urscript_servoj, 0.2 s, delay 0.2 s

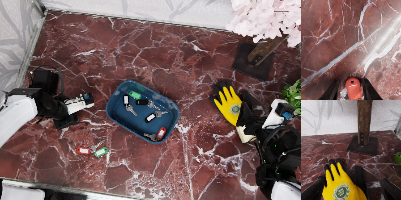R joints -4 86 20 45 -9 2, 385 -309 115, 94 8 -32, 5 -99 -9, 88. L joints 8 100 54 -42 10 63, 289 312 15, 5 -17 -98, -82 -56 5, 37. Camera 158 15 766, 30 4 -95, 14 -99 1
servoj([-0.0717, 1.4935, 0.3572, 0.7914, -0.1635, 0.0403]) # right
rq_move(1) # right
servoj([0.1478, 1.7483, 0.9481, -0.7350, 0.1698, 1.0929]) # left
rq_move(149) # left

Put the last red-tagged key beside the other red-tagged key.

servoj([-0.0378, 1.4475, 0.3490, 0.7317, -0.1226, 0.0614]) # right
rq_move(115) # right
servoj([0.1353, 1.7274, 0.9797, -0.7641, 0.1446, 1.0768]) # left
rq_move(147) # left
